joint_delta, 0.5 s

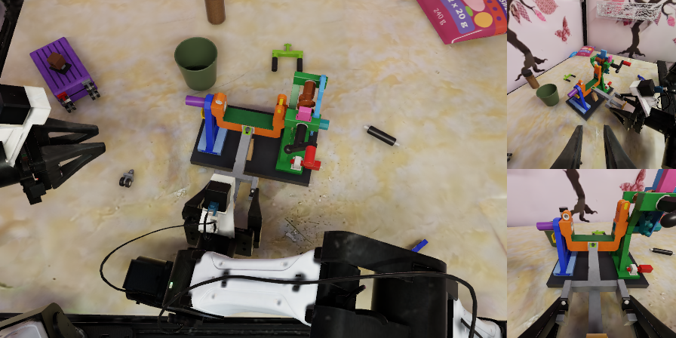R joints 78 128 84 -48 76 91, 236 53 80, 95 -20 -24, -20 -98 2, 72. L joints 21 66 51 -56 72 69, 250 231 233, 45 -84 -29, -88 -47 0, 25. Camera -2 12 712, 41 1 -91, 1 -100 -1

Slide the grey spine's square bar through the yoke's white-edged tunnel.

R496490511491477502460 L500500500500500500499
